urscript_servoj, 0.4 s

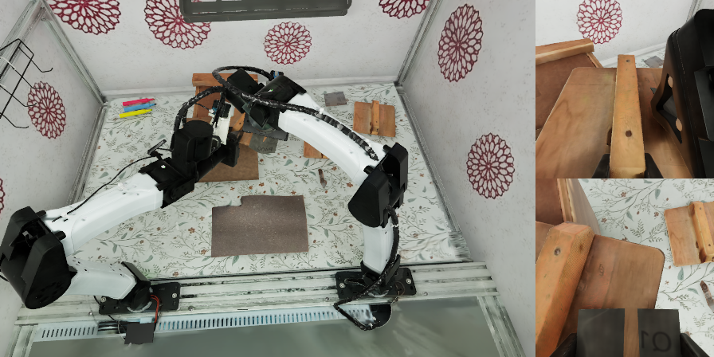R joints 45 109 115 -74 27 57, 355 -52 250, 58 -8 -81, -27 -96 -10, 64. L joints -43 78 53 3 -12 -5, 335 33 250, 81 -48 -35, -51 -86 1, 19. Camera -186 -29 861, 53 -2 -85, -6 -100 -2
servoj([0.7796, 1.9067, 1.9990, -1.2864, 0.4658, 0.9966]) # right
rq_move(80) # right
servoj([-0.7534, 1.3550, 0.9216, 0.0583, -0.2150, -0.0948]) # left
rq_move(202) # left

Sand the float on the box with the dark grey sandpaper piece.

servoj([0.7767, 1.7932, 1.8751, -1.2096, 0.4754, 1.0771]) # right
rq_move(108) # right
servoj([-0.7572, 1.3639, 0.9088, -0.0030, -0.2092, -0.0937]) # left
rq_move(255) # left
